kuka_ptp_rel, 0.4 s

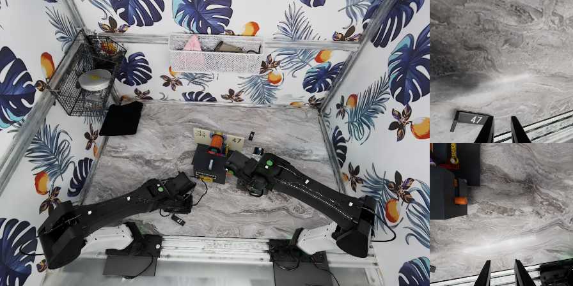R joints 58 80 77 -78 19 67, 187 -114 204, 35 -4 -94, -19 -98 -3, 25. L joints -51 66 37 -43 4 -48, 137 119 70, 14 -27 -95, -8 -96 26, 18. Camera -144 17 936, 56 0 -83, 3 -100 2

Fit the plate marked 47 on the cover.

R: PTP_REL {A1 -0.11, A2 0.00, A3 -0.06, A4 -0.01, A5 -0.05, A6 -0.11}
R: GRIP(25.6)
L: PTP_REL {A1 4.06, A2 8.76, A3 6.54, A4 -9.25, A5 1.65, A6 11.93}
L: GRIP(18.0)
